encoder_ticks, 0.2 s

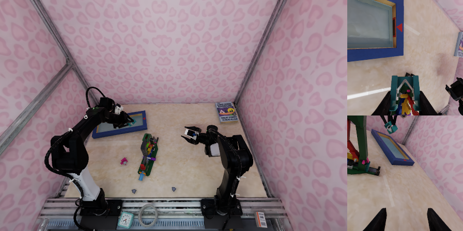R joints 4 108 37 55 -53 -43, 393 -137 112, 50 85 -17, 79 -37 49, 56. L joints -1 107 87 -45 32 -26, 442 209 157, 35 -53 -77, 18 -77 61, 36. Camera -114 -80 884, 64 1 -77, 0 -100 -2
2097,3272,2466,2670,1440,1554,56,2036,3260,3043,1541,2409,1756,36

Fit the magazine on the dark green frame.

2097,3273,2466,2668,1441,1553,57,1995,3331,3168,1446,2472,1653,0
